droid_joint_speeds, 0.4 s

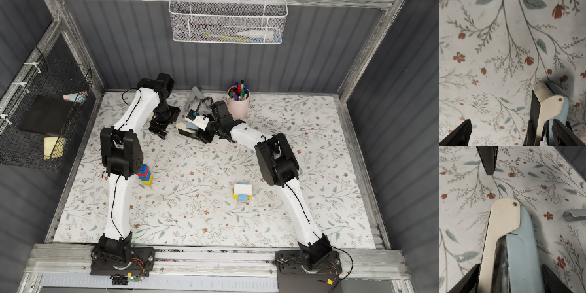R joints 31 146 113 -7 -26 -32, 511 100 31, 34 73 -59, 94 -31 16, 63. L joints -12 136 130 -78 1 -81, 472 203 89, 8 -4 -100, 93 -36 8, 83. Camera -155 -9 940, 54 1 -84, 2 -100 1

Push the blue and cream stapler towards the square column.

[0.01, -0.01, -0.01, 0.01, 0.00, 0.01, 0.37, 0.00, 0.00, 0.00, 0.00, 0.00, 0.00, 0.09]
